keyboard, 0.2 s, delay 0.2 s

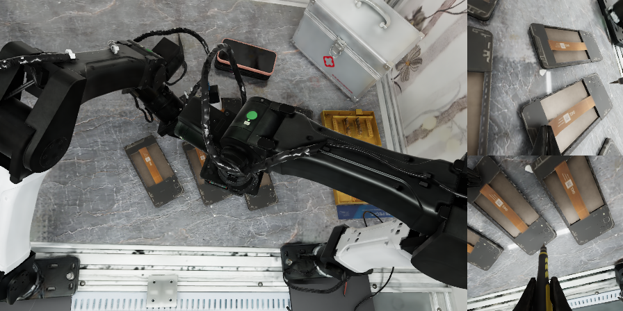R 81 596 167, 2 100 1, 95 -2 -31, 14. L 19 685 293, 66 65 -39, -5 -48 -88, 0. Camera 707, 14 93 35, 99 -15 0

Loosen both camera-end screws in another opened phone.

R> f7 w1 q1 x14
